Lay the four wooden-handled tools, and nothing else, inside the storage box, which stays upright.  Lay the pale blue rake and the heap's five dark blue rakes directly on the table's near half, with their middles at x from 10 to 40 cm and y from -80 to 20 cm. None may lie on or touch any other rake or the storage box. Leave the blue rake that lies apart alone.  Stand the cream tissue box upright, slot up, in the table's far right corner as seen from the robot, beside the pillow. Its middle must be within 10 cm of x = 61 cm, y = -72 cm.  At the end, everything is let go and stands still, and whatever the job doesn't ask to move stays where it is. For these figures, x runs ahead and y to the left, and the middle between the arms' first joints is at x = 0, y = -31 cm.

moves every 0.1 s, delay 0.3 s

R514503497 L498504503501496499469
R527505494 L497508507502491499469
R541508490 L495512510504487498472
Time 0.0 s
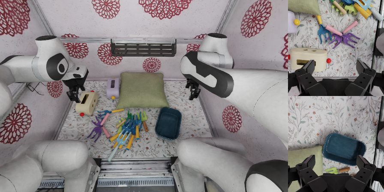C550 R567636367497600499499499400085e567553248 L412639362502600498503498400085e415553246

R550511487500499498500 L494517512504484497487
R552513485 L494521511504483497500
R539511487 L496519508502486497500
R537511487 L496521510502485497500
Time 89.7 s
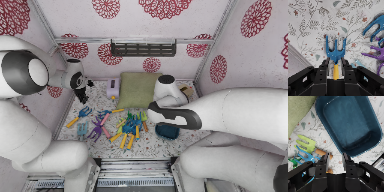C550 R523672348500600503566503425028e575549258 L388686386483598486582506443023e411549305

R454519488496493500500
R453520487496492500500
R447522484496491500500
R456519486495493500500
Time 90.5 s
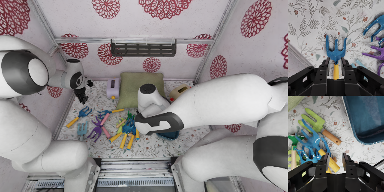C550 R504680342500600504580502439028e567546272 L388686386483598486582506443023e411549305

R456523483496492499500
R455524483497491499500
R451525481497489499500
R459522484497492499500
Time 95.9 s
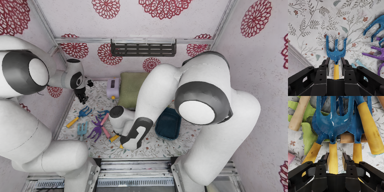C550 R471705327501600502596499471028e537553305 L388686386483598486582506443023e411549305

R490509501
R490509501
R490509501
R492509501498501501472
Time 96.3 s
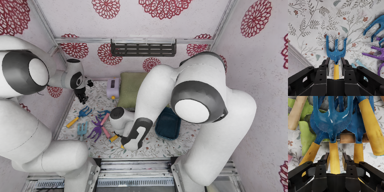C550 R471707326501600501596499471028e536554306 L388686386483598486582506443023e411549305

R494507500498501501472
R496505500499501500474
R499504499499500500479
R501504499499500500479
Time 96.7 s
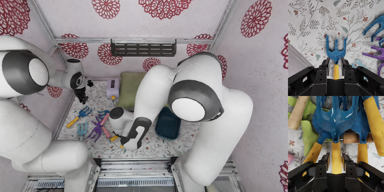C550 R469708327500600501596500470023e535555307 L388686386483598486582506443023e411549305

R501504499499500500479
R501504499
R501504499
R501504499
R501504499
R501492499
R501481499
R501460499
R503441499
R520430510500498498490
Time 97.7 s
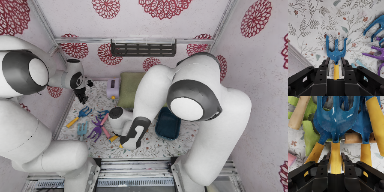C550 R468708327500600501595500470021e535555307 L388686386483598486582506443023e411549305

R538427519501497498490
R552444524502497497490
R561463524501498497490
R563480521500498497490
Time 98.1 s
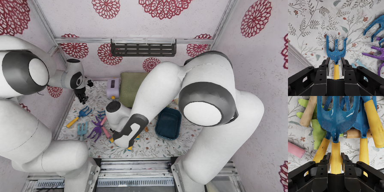C550 R466697328500600497595499469021e541551302 L388686386483598486582506443023e411549305

R550490511
R547494510
R547494509498498499490
R552492511498498499490
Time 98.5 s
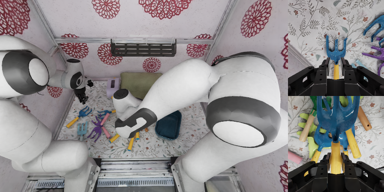C550 R479687337502600498596497471021e551547291 L388686386483598486582506443023e411549305

R544490508
R546489507498499500490
R548488505
R553489505498498501490
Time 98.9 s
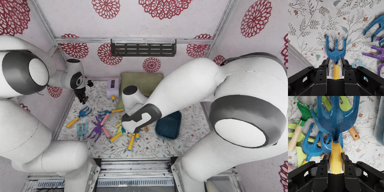C550 R490688342504600496596495473021e554546290 L388686386483598486582506443023e411549305

R544489502
R546489501
R547490500498499501490
R552490501497498501490
